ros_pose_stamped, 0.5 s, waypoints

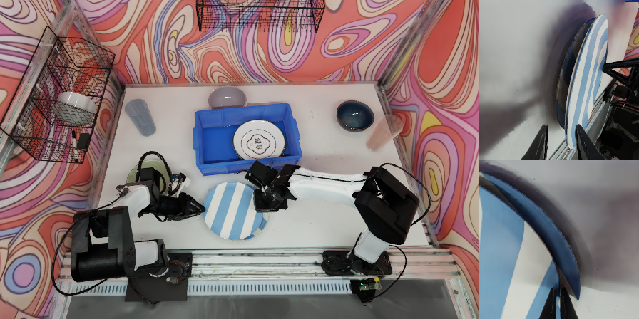R 175 -26 24, 2 19 -98, 8 -98 -18, 3. L 162 186 42, 5 -78 -62, 4 -62 78, 27. Camera -113 47 896, 48 1 -88, -1 -100 -1
right_pose: {position: {x: 0.1752, y: -0.0260, z: 0.0239}, orientation: {x: -0.995, y: -0.037, z: -0.011, w: 0.093}}
right_gripper: {position: 0.0032}
left_pose: {position: {x: 0.1620, y: 0.1858, z: 0.0419}, orientation: {x: 0.901, y: 0.030, z: 0.012, w: 0.433}}
left_gripper: {position: 0.0273}

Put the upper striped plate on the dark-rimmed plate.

right_pose: {position: {x: 0.1753, y: -0.0229, z: 0.0139}, orientation: {x: -0.995, y: -0.039, z: -0.008, w: 0.089}}
right_gripper: {position: 0.0024}
left_pose: {position: {x: 0.1619, y: 0.1659, z: 0.0335}, orientation: {x: 0.892, y: 0.040, z: 0.012, w: 0.450}}
left_gripper: {position: 0.0283}
